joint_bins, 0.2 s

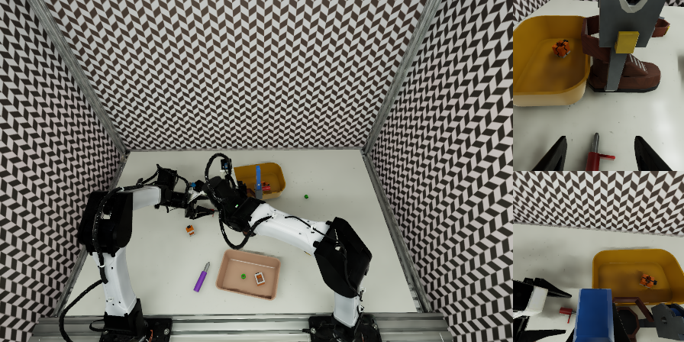R joints 52 105 81 -11 40 24, 388 35 215, 88 11 -46, 13 -99 0, 12. L joints -5 119 71 -20 61 64, 401 121 65, 10 -89 -45, -99 -12 2, 62. Camera -114 -56 892, 63 0 -77, -1 -100 -1

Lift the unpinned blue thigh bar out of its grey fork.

128 128 128 128 128 128 0 120 119 105 184 135 84 169
